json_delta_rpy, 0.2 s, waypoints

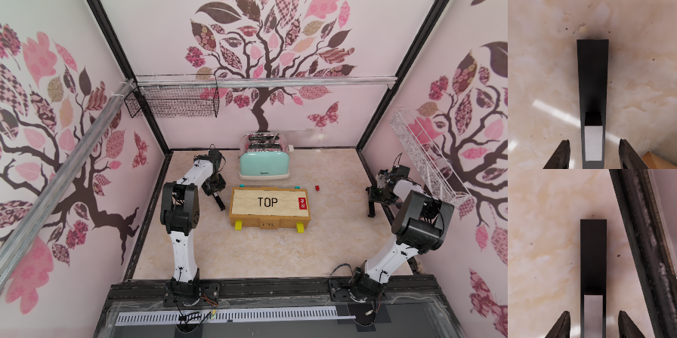R 363 -498 54, 37 -11 -92, -28 -96 0, 40. L 418 254 59, 10 6 -99, 51 -86 0, 39. Camera -128 71 888, 64 -1 -77, -2 -100 -1

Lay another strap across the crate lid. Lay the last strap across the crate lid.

{"right": {"position": {"x": 2.2, "y": 0.4, "z": -10.7}, "rotation": {"roll": -0.3, "pitch": -0.1, "yaw": -0.5}, "grip": 0.44}, "left": {"position": {"x": 0.6, "y": 0.7, "z": -14.9}, "rotation": {"roll": -0.2, "pitch": -0.1, "yaw": 0.1}, "grip": 0.44}}
